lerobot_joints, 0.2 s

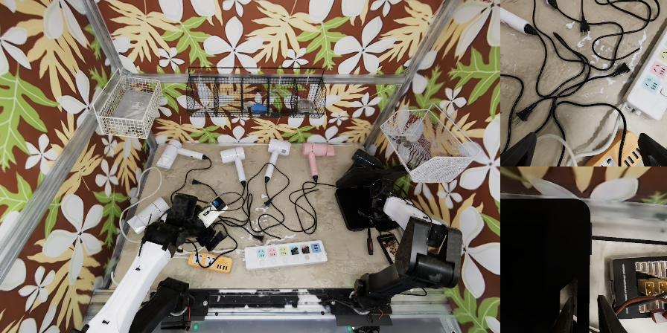R joints -18 89 50 -37 26 64, 262 -463 47, 6 -47 -88, -100 -8 -2, 25. L joints -17 51 43 -48 21 26, 210 181 155, 39 -48 -78, -77 -64 1, 95. Camera -108 68 887, 62 -1 -78, -1 -100 0
{"right_j1.pos": -18.4, "right_j2.pos": 89.3, "right_j3.pos": 50.1, "right_j4.pos": -36.8, "right_j5.pos": 25.7, "right_j6.pos": 64.3, "right_grip.pos": 26, "left_j1.pos": -16.6, "left_j2.pos": 51.0, "left_j3.pos": 43.4, "left_j4.pos": -48.0, "left_j5.pos": 20.8, "left_j6.pos": 26.1, "left_grip.pos": 100}

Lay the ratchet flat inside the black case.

{"right_j1.pos": -18.3, "right_j2.pos": 91.2, "right_j3.pos": 51.0, "right_j4.pos": -36.8, "right_j5.pos": 25.5, "right_j6.pos": 63.8, "right_grip.pos": 25, "left_j1.pos": -16.6, "left_j2.pos": 51.0, "left_j3.pos": 43.4, "left_j4.pos": -48.0, "left_j5.pos": 20.8, "left_j6.pos": 26.1, "left_grip.pos": 100}
